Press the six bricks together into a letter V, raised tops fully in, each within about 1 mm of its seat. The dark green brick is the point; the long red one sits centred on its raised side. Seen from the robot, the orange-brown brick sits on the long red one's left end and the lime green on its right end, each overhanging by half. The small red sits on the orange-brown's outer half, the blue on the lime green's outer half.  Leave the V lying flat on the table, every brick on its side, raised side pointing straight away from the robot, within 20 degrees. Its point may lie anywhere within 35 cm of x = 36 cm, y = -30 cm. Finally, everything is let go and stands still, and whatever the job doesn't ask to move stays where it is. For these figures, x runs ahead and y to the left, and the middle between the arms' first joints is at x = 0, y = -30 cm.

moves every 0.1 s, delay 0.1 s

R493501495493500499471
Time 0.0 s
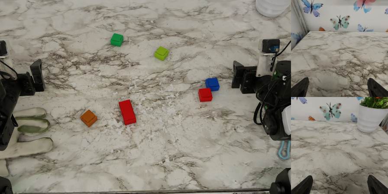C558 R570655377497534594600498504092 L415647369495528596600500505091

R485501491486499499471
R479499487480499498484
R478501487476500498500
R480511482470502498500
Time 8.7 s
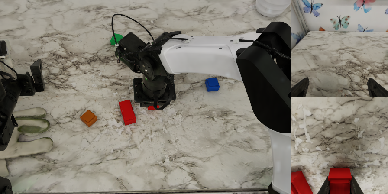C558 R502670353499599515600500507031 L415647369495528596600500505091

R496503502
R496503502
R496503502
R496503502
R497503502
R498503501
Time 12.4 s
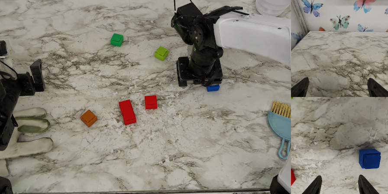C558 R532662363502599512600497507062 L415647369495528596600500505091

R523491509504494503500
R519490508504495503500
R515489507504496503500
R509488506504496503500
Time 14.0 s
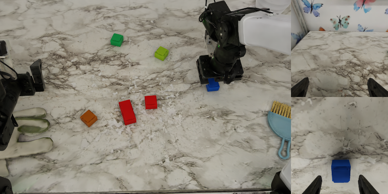C558 R544665367501599513599498512062 L415647369495528596600500505091

R501492501
R500496500
hold
hold
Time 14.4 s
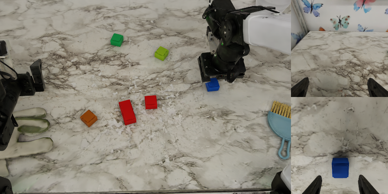C558 R545663367499599516599499512062 L415647369495528596600500505091

hold
R500507501
R500512501
R500515502
R500515502
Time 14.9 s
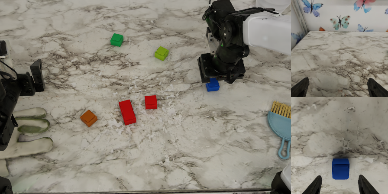C558 R545664367498599516599499512062 L415647369495528596600500505091

R500516503
R500516502
R501516501
R501516501
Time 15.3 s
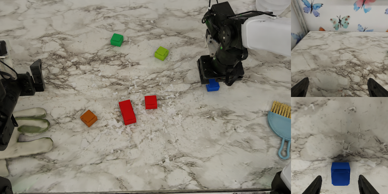C558 R544666368498598517599500512062 L415647369495528596600500505091

R501515501
R500513500
R500510499
R500509499
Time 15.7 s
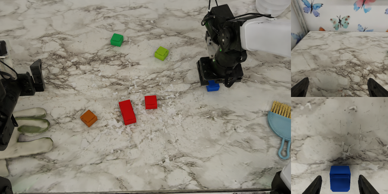C558 R545668368498598517599500512062 L415647369495528596600500505091

R500508499
R500508498
R500507498
R500504499
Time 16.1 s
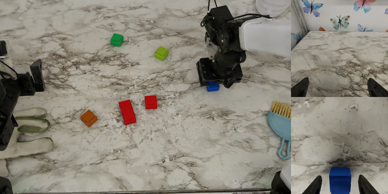C558 R545669368498599516599499512062 L415647369495528596600500505091

hold
hold
hold
hold
R500500500500500500460
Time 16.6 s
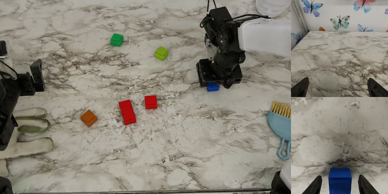C558 R545670368499599516599499512062 L415647369495528596600500505091

R500500500500500500460
R500500500500500500476
R500500500500500500490
R500500500500500500491
